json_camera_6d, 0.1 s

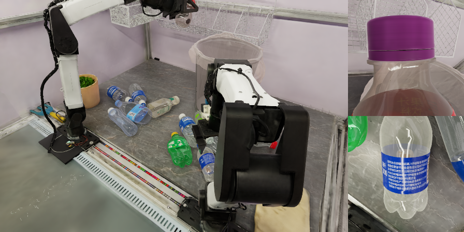R 120 93 591, 0 78 63, 98 -12 15, 84. L 60 -398 763, 85 1 52, 52 14 -85, 55. Camera 577, 0 -78 -63
{"right": {"position": [0.120, 0.093, 0.591], "rotation": [-0.194, -0.616, 0.764, 0.981, -0.124, 0.149], "gripper": 0.084}, "left": {"position": [0.060, -0.398, 0.763], "rotation": [0.079, -0.991, -0.110, 0.516, 0.135, -0.846], "gripper": 0.055}}

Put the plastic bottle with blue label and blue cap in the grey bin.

{"right": {"position": [0.120, 0.100, 0.600], "rotation": [-0.193, -0.620, 0.760, 0.981, -0.123, 0.149], "gripper": 0.083}, "left": {"position": [0.065, -0.399, 0.757], "rotation": [0.073, -0.988, -0.137, 0.498, 0.155, -0.853], "gripper": 0.015}}
